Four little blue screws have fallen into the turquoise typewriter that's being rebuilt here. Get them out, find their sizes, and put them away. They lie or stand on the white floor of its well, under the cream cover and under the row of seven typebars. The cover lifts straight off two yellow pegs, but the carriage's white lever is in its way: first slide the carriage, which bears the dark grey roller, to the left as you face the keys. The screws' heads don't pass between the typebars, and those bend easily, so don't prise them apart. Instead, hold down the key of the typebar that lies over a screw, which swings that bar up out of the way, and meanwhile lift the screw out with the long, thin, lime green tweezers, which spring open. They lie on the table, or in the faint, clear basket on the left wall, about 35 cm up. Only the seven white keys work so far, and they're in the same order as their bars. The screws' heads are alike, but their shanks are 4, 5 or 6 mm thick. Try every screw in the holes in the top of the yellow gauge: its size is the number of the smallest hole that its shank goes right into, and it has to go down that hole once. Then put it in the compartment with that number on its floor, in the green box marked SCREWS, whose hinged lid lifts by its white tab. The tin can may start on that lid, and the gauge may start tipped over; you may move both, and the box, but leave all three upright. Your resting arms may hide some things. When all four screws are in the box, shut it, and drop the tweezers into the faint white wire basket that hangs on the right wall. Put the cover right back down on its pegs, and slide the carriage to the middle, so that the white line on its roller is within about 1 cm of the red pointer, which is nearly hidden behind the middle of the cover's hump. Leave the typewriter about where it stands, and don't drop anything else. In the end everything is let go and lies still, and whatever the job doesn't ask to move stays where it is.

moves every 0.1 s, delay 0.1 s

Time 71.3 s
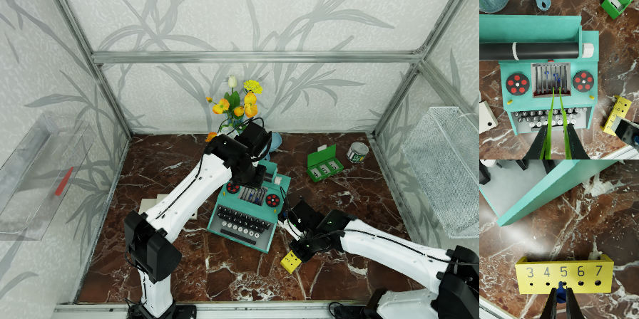C552 R546704318487598514576501565012 L509667357521592533592492462019

R512508491497501495490 L486517501499497508500
R512508491497501495490 L489514500499498506500
R512508492497501495490 L491511501499498505500
R511507492497501495490 L491509501499498504500
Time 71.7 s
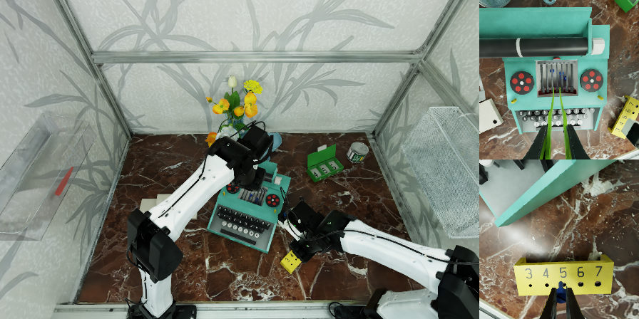C552 R547705318488598514576500565012 L508669357517593533593496463019

R509504494498500496490 L491508501499498504500
R506502496 L491508500499498504500
R503501497 L491508500499498504500
L492508500499498504500
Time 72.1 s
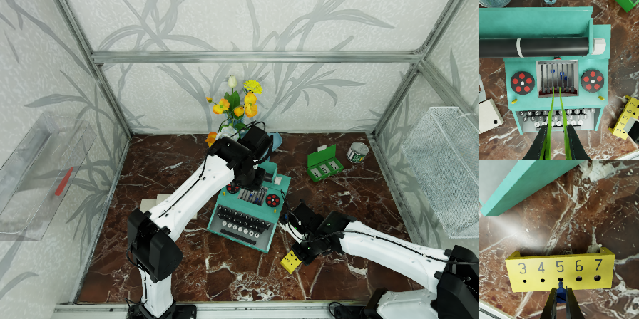C552 R549706316491599513577499564012 L507670357516593533593497463019

L494504500499499503500
L497502500
L498502499
L499502499
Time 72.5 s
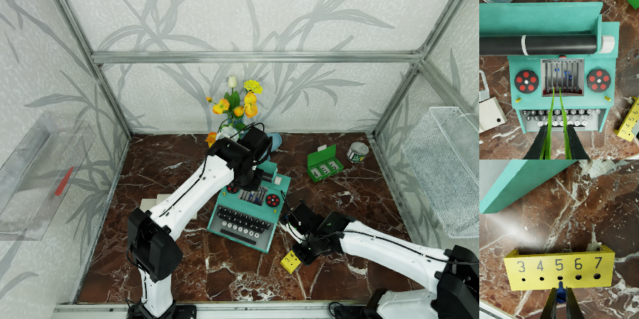C552 R549706316492599512577498564012 L506671358513593533593499464019

L499502498
L500502499
hold
hold
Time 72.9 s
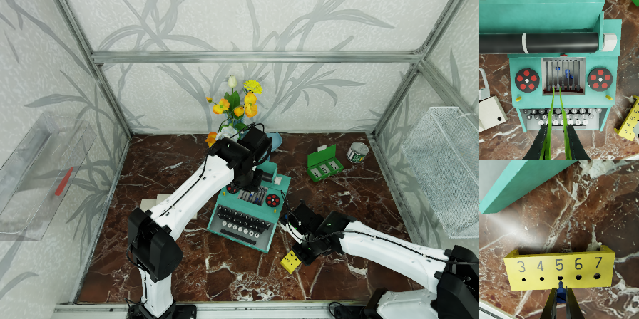C552 R549706316492599512577498564012 L505672357512594532593500464019

hold
L501498500
L501498500
L501498500
R499501501 L501498500
R499502502 L501498500
R499502502 L501498500
R499502501 L501498500
R499502501 L500498500
L501498500
L501498500
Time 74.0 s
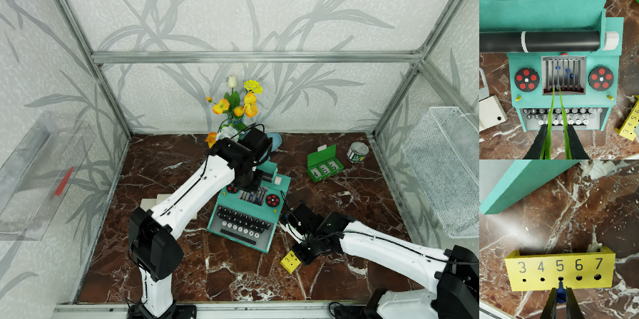C552 R549706316492599513577498564012 L505672357512594532593500464019

L501498500
L501498500
L500498500
hold
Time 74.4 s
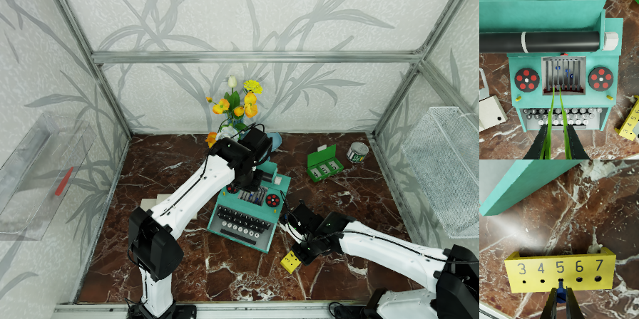C552 R549707316491599513577498564012 L505672357512594532593500464019

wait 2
R501501500
R501502500499500499490
R501504499498500498490
R502506499497500498490
R502505499498500498490
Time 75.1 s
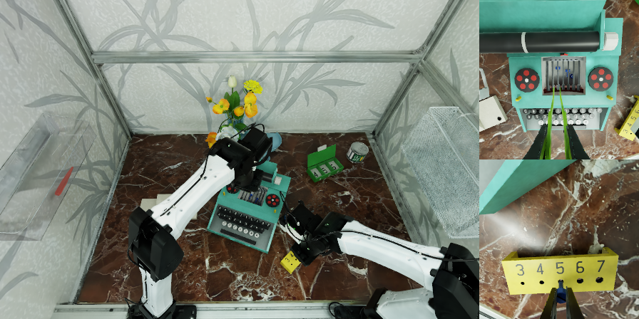C552 R549708316493599511577498564012 L505672357512594532593500464019

R501504499498500498490
R501503499
R501502499
hold
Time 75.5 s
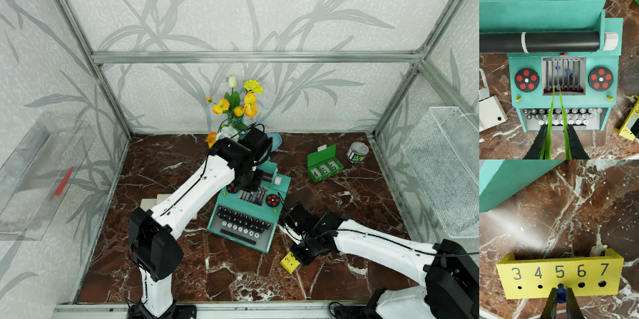C552 R549710316495599510577498564012 L505672357512594532593500464019

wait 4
R501501500
R500503501
R499505501
R499508501
R500507500
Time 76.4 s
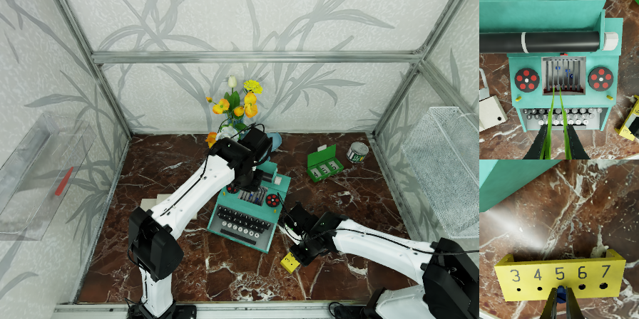C552 R549710316495599509577498564012 L505672357512594532593500464019

R501506500
R500504500
R500503500
R500502500
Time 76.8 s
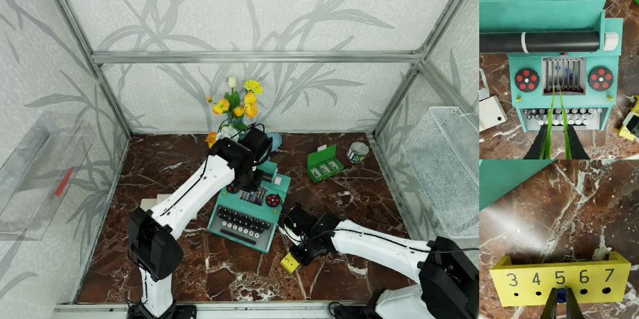C552 R549712316495600509576498564012 L505672357512594532593500464019

R500502500
R501498499
R502495498499500499490
R502486499
R502476499500500500490
R505469515505503502490
R507463532510505505490
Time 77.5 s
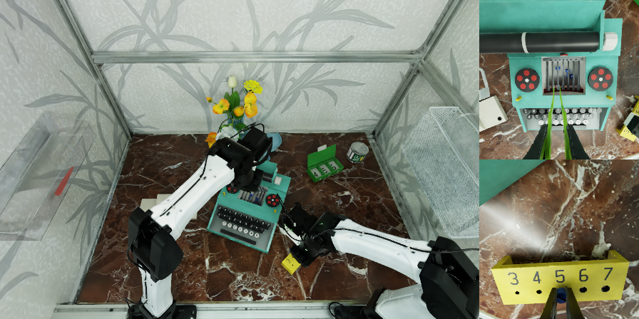C552 R550711315497600507576498564011 L505672357512594532593500464019

R514464559517510508490
R521469578523514509490
R527476585525515508490
R527478587526515508490
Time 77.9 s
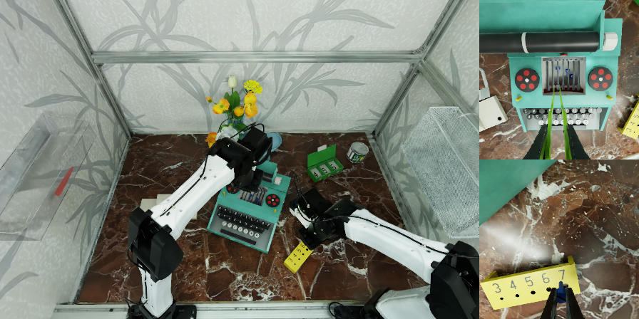C552 R557704330493598519585495552011 L505672357512594532593500464019

R525478589527515508490
R525478592527515508490
R525476594528515508490
R526473596529516508490
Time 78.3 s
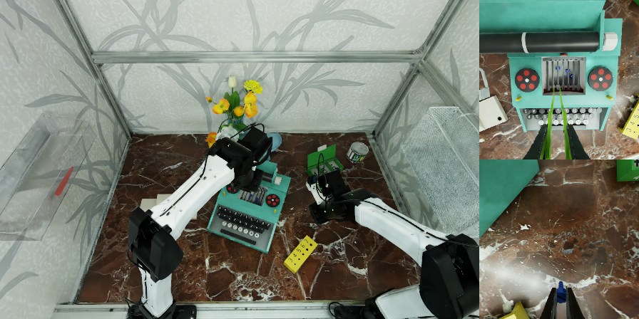C552 R569703352494592539594492533011 L505672357512594532593500464019

R527471597530517508490
R528470597530517508490
R530469596530518508490
R532468595530519508490
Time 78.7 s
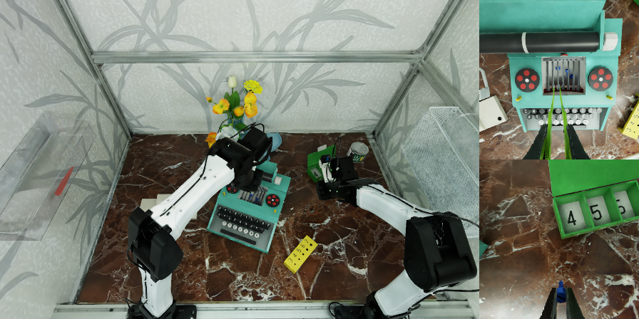C552 R579702377497582557599493515011 L505672357512594532593500464019

R527476582527517507490
R522485569524514505490
R513492545517509503490
R507494529513505502490
